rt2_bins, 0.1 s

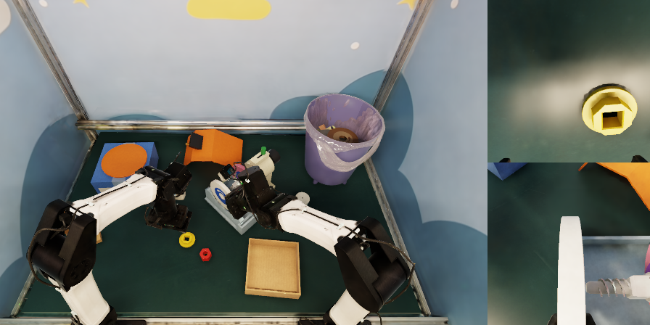R 353 -15 137, 55 53 -64, 70 -72 0, 12. L 282 163 72, 0 0 -100, -18 -98 0, 75. Camera -133 -43 882, 64 -2 -76, 0 -100 2

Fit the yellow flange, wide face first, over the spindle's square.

0 132 125 128 128 128 128 255 129 121 124 128 130 131 47
